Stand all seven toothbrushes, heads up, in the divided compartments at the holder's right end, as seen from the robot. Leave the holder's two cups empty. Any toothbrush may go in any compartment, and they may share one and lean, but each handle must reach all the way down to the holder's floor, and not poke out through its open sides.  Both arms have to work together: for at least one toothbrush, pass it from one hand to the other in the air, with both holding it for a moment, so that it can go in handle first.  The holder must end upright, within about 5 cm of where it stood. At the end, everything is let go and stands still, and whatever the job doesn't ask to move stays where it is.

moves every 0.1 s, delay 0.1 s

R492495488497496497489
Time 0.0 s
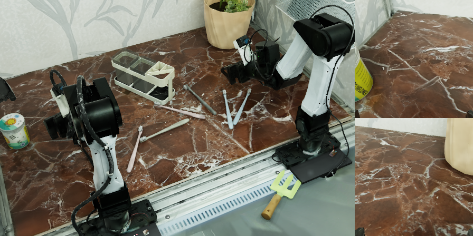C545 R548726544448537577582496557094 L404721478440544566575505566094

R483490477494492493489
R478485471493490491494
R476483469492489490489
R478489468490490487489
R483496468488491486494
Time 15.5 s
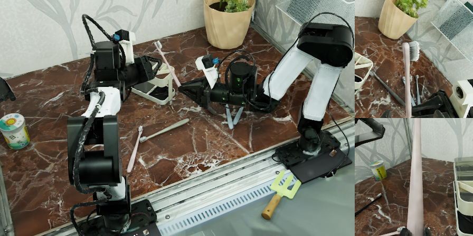C545 R498704489406506532533517593014 L482678486564526573570442459038

L503499519503496500500
L504499519502497500500
L503502517501497500500
L501501512501497500500
L500501510501497500500
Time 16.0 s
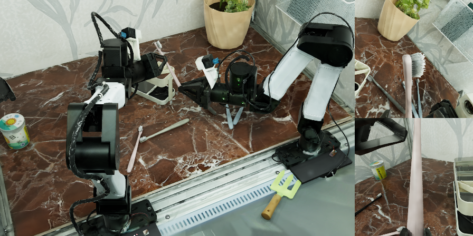C545 R498704489406506532533517593014 L486680492563526573571442459038

L501501510501497500500
L502503512
L502503513
L501502512
L499501509
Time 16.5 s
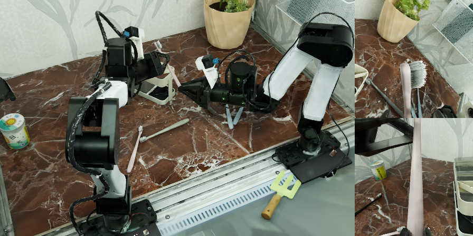C545 R498704489406506532533517593014 L487680495563525574571442459038

L498501506
L497501505
L498502505
L498502505
L498502504
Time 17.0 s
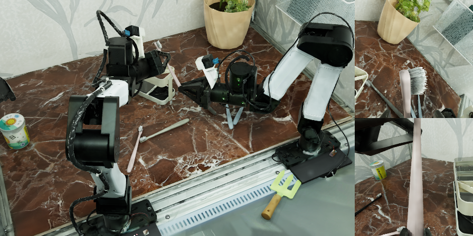C545 R498704489406506532533517593014 L488680496562524574571442460038

L498502503
L498501502
hold
hold
hold
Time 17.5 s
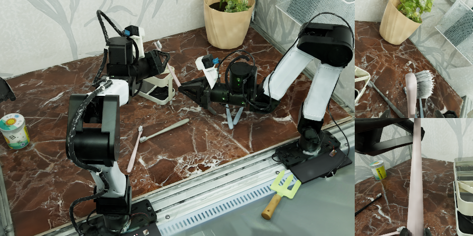C545 R498704489406506532533517593014 L487680497561525575572442461038

hold
L500500500500500500462
L500500500500500500462
L500500500500500500484
hold
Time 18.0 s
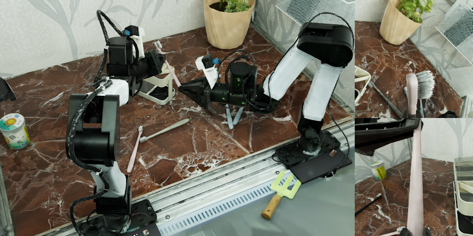C545 R498704489406506532533517593014 L487680497561525575572442461005

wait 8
R500500500500500500524
R500500500500500500524
R500500500500500500519
hold
hold
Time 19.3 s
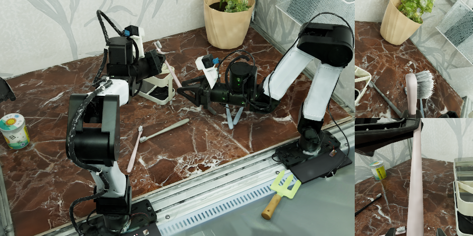C545 R498704489406506532533517593037 L487681497561525575572442461005

hold
R515500496499501499500
R530499493
R543501489498501497500
R534510491498501495500
R525520501493504487500
R521529509489507478500
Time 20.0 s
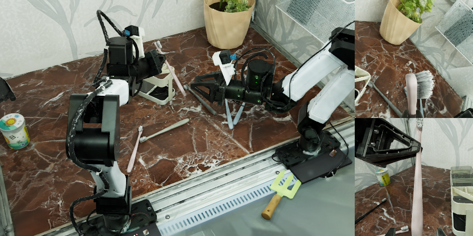C545 R508697486405501532532518593037 L487681497561525575572442461005

R518531516486510473500 L497500503498499507496
R513528521484512472500 L494500506495497514496
R510534525483513469500 L491501508493495520496
R512541524482514467500 L489510506489494524496
R514540523482514468500 L487520504486493525496
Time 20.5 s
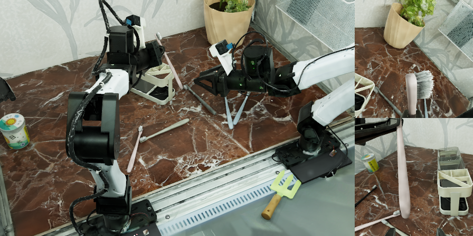C545 R512697490411525538544521588037 L486674500557530576578450462005

R515538522482514468500 L484525503484492527496
R516535522483514469500 L483525502484492527496
R517532521483514470500 L483523501485492528496
R518530519483514471500 L482521500485493528496
R520528519483514471500 L481521500485493528496
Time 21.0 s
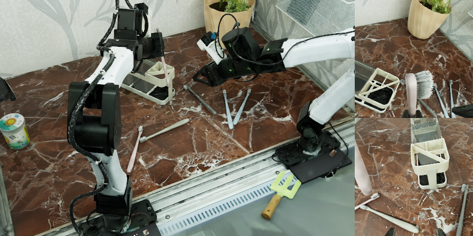C545 R513702497427554542559519578037 L484675504542549576590467472005

R520527519484514471496 L480519499485492528496
R521526518484515471495 L480519499485492528496
R522525516485514472500 L483518495487494522496
R523524513486513474500 L485518492490496516496
R523522511488511477500 L487517490492497510496
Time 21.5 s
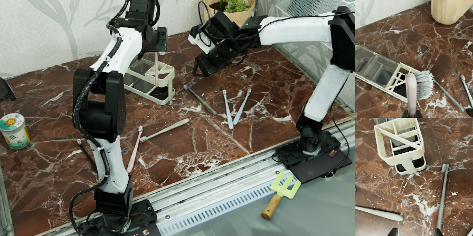C545 R515705505451578539574513566033 L481675507522566572597490480005

R522520505492508482500 L491514492494498507496
R520518504493508484500 L493511493495499506496
R518516505493508485500 L494510494496499505496
R515513509493508485500 L496508495497500504496
R515514511493508485500 L498506497498500502496
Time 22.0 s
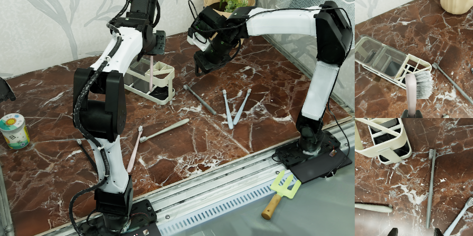C545 R518707508468589533580507559033 L478678505515571569598496483005

R517514508493508485500 L499505498
R516514505495506487500 L500504499
R516513501496505489500 L500504499
R515512500497504491500 L501503499
R513511501498504492500 L501503499
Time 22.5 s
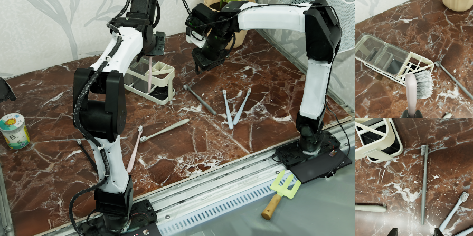C545 R519708510477593530583503556033 L478679505514572568599498483005

R511510502499504493500
R511510503499504494500
R509509502499503495500
R507506502499502496500
R504504500
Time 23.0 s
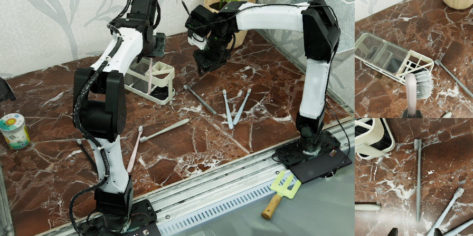C545 R522709510482594529585500553032 L478680505513572568598498483005

R502502500
hold
hold
hold
R499504500 L502496516507500499496
R498509500499500501500 L504493530514500498496
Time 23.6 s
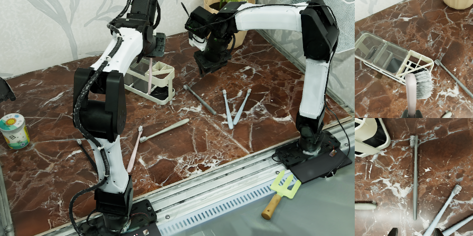C545 R523710510484594529585498553032 L478680505514572568598498483005

R498514500 L505490543520500497496
R499519500 L505488550523500497496
R500523498497500501500 L505483554526500496496
R499523498497500501500 L505478555528500496496
R498522498497500502500 L505475555529500496496
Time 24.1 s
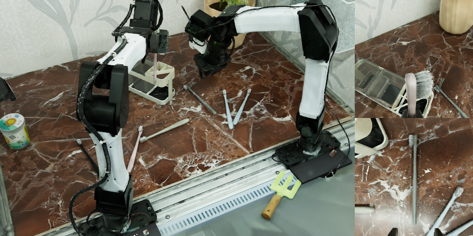C545 R523714511484594529585498552032 L481680519516557580598497482005

R496521497497499503500 L504473554529500497496
R496521496497499503500 L501479539523500498496
R496521496496499503500 L498486523516500499496
R496522496496499502500 L495491511511499499496
R496522496496499502500 L494497507508499500496
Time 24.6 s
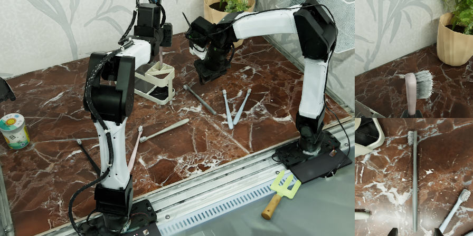C545 R523720511484595528586500552032 L484678532519537591598497481005

R497522496496499502500 L494505506505499500496
R497522496496499503500 L494511505504499501496
R497521496497499503500 L494518505503499501496
R497522495497499503500 L494524505503499501496
R497521495496499502500 L494530506
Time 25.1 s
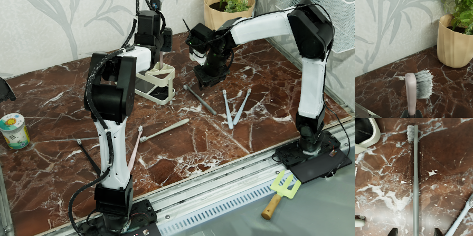C545 R523726511483595526586501551032 L484682533519534592598498481005

R497521495496499502500 L494537506
R500528494494499499500 L494537507502499500496
R503534492493499496500 L494530508
R504533491493499495500 L494518508504499500496
R505529491494499496500 L494511508504500500496
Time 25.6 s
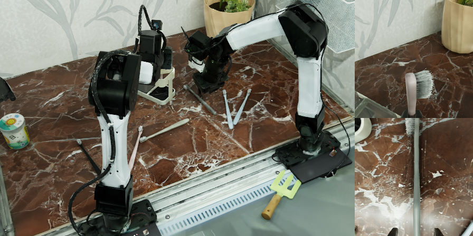C545 R523734511485596523586501551032 L483700533518538591598498482005

R504522491495499497500 L494507508504500500496
R504518492495499498500 L494508507
R504517492495499498500 L495510506501500500496
R503513492496499498500 L495507505
R503513492496499498500 L495505505
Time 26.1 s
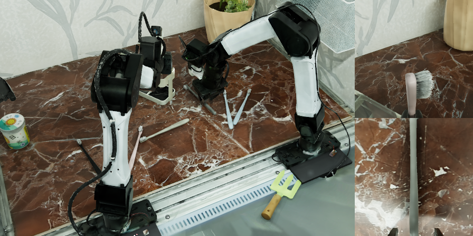C545 R524740510490598520586499551032 L483705534518537591598498482005

R504514491496499498500 L495505505
R504515491495499498500 L495507505
R504515491495499498500 L495509505
R505515491495499498500 L495509504
R504512492496499498500 L495506504
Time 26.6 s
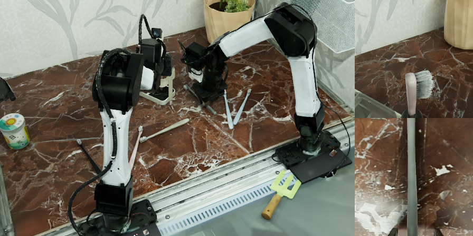C545 R525743510493598518586497551032 L483707535518536591598498482005

R503509492496499499500 L495506503
R503508492497499499500 L495506502
R503507492497499500500 L495506502
R503507493497499500500 L495507502
R503507493497499500500 L495506502
